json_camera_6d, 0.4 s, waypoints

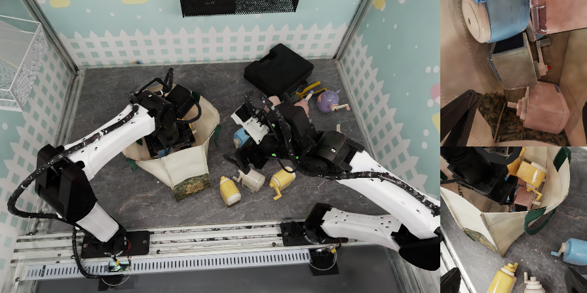R 49 -6 702, -68 -5 73, 58 -64 50, 94. L -147 0 842, -4 33 94, 93 -33 16, 88. Camera 873, 0 -49 -87
{"right": {"position": [0.049, -0.006, 0.702], "rotation": [-0.442, -0.766, -0.467, 0.581, -0.641, 0.501], "gripper": 0.094}, "left": {"position": [-0.147, 0.000, 0.842], "rotation": [-0.360, -0.884, 0.297, 0.932, -0.326, 0.159], "gripper": 0.088}}

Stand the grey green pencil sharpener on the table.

{"right": {"position": [0.037, -0.007, 0.704], "rotation": [-0.413, -0.773, -0.482, 0.566, -0.633, 0.528], "gripper": 0.095}, "left": {"position": [-0.161, 0.018, 0.864], "rotation": [-0.413, -0.864, 0.290, 0.902, -0.343, 0.262], "gripper": 0.087}}
